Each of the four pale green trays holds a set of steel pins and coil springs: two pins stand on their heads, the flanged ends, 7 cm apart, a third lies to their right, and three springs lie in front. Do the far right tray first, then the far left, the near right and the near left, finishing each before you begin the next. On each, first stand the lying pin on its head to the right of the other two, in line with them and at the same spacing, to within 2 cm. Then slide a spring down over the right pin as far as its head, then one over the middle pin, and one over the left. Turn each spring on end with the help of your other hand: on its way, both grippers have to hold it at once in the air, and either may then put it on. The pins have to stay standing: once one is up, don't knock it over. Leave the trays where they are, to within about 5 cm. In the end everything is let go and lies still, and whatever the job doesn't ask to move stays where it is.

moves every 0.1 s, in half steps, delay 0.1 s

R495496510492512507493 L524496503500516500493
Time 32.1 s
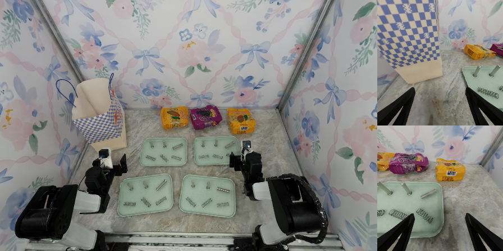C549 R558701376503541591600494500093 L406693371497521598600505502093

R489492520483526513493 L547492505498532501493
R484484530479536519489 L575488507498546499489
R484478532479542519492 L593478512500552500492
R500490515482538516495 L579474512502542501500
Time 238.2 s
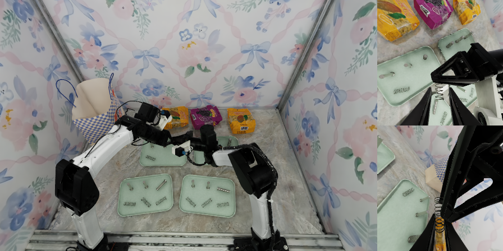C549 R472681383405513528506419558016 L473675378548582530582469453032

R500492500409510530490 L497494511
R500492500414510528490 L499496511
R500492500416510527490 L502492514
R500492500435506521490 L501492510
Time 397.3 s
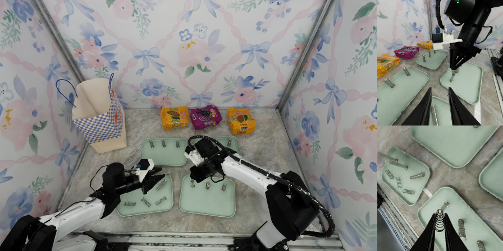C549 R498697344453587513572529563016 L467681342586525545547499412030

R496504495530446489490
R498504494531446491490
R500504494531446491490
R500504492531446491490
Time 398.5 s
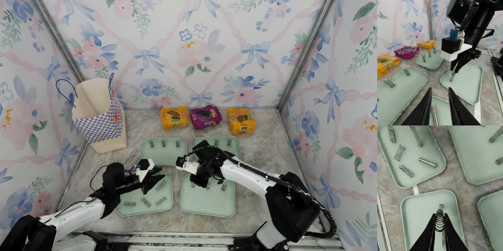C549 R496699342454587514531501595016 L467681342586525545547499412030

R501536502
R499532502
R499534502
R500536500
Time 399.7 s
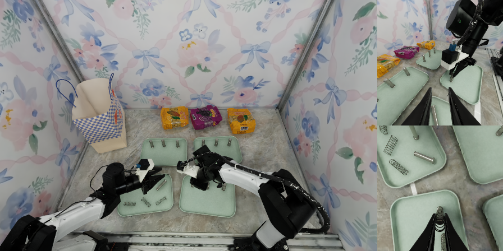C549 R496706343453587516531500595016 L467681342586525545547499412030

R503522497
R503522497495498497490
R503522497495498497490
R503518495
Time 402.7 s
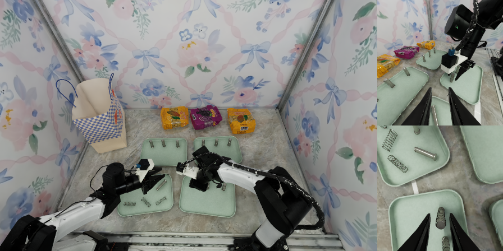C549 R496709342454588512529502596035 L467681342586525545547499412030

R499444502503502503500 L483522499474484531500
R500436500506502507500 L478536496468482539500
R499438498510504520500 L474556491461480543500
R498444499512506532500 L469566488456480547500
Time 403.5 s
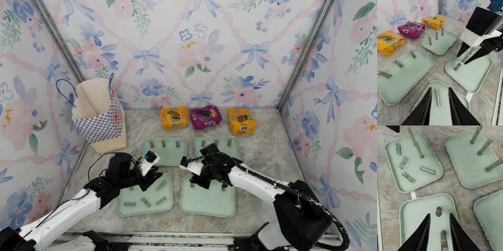C549 R496696343440577522533499594035 L464683343566558547561496421030

R462440513520506559500 L465564481458478548500
R460436514522506560500 L463560482458476548500
R461434516522506558500 L465556481461478545500
R465436517522506554500 L467550481465480542500
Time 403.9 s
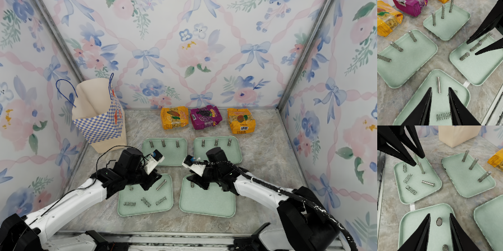C549 R493693344426560530537500593035 L461689343548577541568497427030

R469438516521506548500 L469546480469482536500
R476446511515502537500 L473536481476486526500
R480454508514502531495 L478534482481490520500
R480464504511502530495 L480532483486492515500
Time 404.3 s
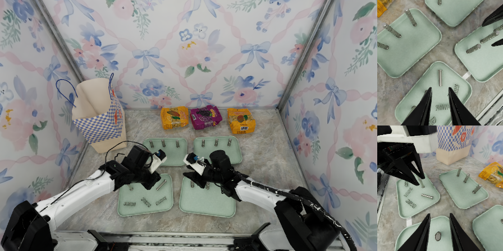C549 R490687347418543537541500591034 L459693342535587535573498432030

R484474501509502529500 L487532485487494512500
R484476501509502529500 L490532488489496512500
R485474500510500526500 L490530488491496511500
R489476497508500520500 L490524488490498509500
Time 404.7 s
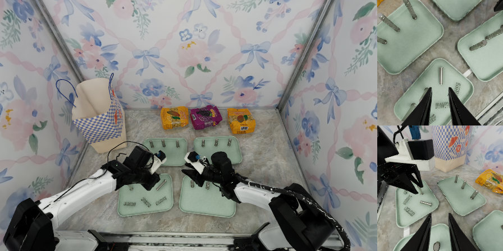C549 R488685349415533540543501590031 L458695341531589533575498434030

R491478492507498515500 L490520488492498509500
R493482490503498511500 L490518488492498509500
R495490489502496508500 L490518488492498507500
R494494487502496506500 L492520488492498507500
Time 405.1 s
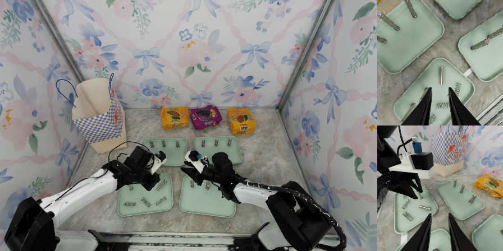C549 R487683350414528542544501590031 L458695341531589533575499434030

R495496489 L492516488493498506500
R495498491 L495512489495500506500
R498498494 L496508493
L496506495
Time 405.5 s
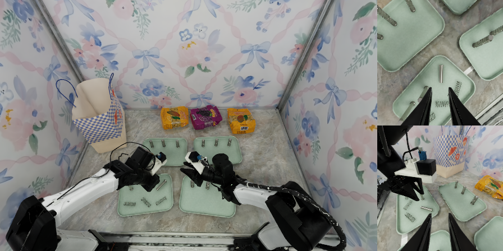C549 R487682349412526541543501590031 L458697340528591531575499434030

L497504497
hold
hold
L499528498
L501554496
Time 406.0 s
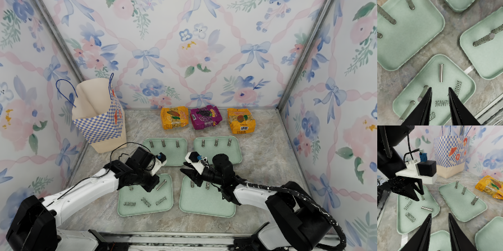C549 R487682348412525541542501591031 L457698340528591530575499434030

L503570497
L507562504
L515542514508502493500
L516520518510502493500
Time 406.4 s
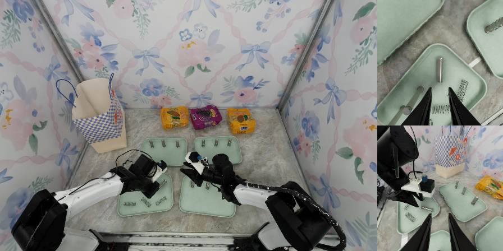C549 R487682348412525541542501591031 L456709337525593526575498434030

L514514519510502493500
L513514517508502493500
L510518512507502494500
L509518510505502496500
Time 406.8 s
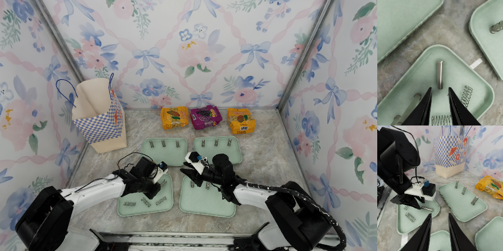C549 R487682348412525541542501591031 L457713338526592528575499434030

L507516510505502496500
L507514510505502496500
L507514508505502496500
L507512508
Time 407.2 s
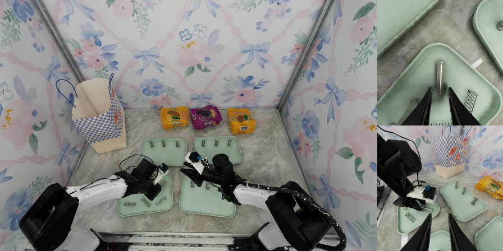C549 R487682348412525541542501591031 L457716338526592528575499434030

L507506508
L507500508
L507498508
L504500507
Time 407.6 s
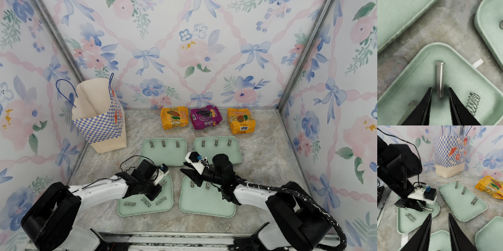C549 R487682348412525541542501591031 L457717338527592529575499434030

L504500505
L503500503
hold
hold
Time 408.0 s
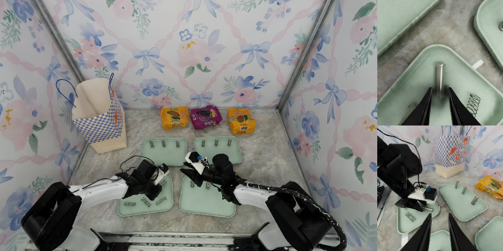C549 R487682348412526541542501591031 L457717339528591530575499434030

hold
hold
hold
L500500500498500501469
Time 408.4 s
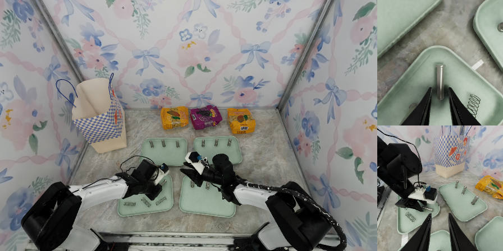C549 R487682348412526541542501591031 L458717339528591530574499433030

L500500500498500501469
L500500500500500500489
L500500500500500500489
L500500500498500501489
R500498500533492486500 L500476500
R500500500568482469500 L500454500
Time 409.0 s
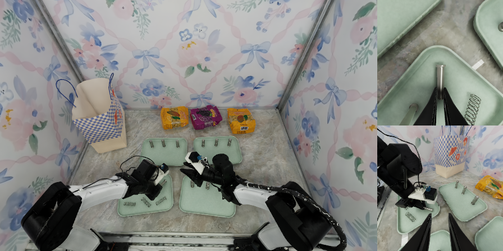C549 R487682348412526541542500591031 L457717339528591530574500433011

R500498500588478459500 L502424499499498496490
R498498501596476457500 L506398505499498490490
R498498501585478462500 L506396505500498487490
R499500502584478460500 L512398507495496483490
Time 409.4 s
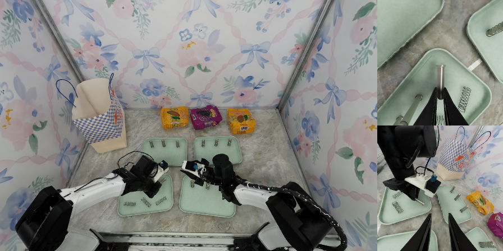C549 R487682348412525541529460587031 L458709339528592529574498433011

R501500502586478460500 L512406507490496480490
R501500502581480463500 L514412506489494478490
R499500502585478462500 L528412517488494474490
R499500502588478459500 L538414522488494472490
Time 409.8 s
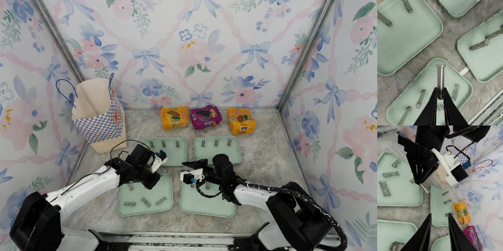C549 R487682348412525540509426566031 L460696342535590527575491435011

R499500502581480463500 L541422525488494474490
R499500502588478459500 L542438527485494471490
R499500502588478459500 L535452521483494472490
R501500502579480464500 L530460518486494475490
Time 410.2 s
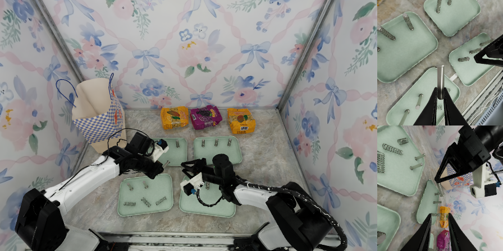C549 R487682348412525540487406532031 L465686347544587524575479437011

R489496505557488481500 L524466510490496480490
R480494510537494497500 L518472503495498485490
R476492511523498506500 L511476501497498490490
R479496515515500508508 L509478502500498492490
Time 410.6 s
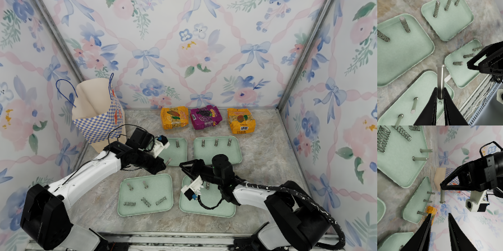C549 R485681348411523540477403504031 L468684349549585520575471440011

R482490516512502511508 L507478504500498494490
R482488516512504511505 L507478504502498493490
R480490516508504512500 L507480504502498493490
R480488516506504513500 L505488503
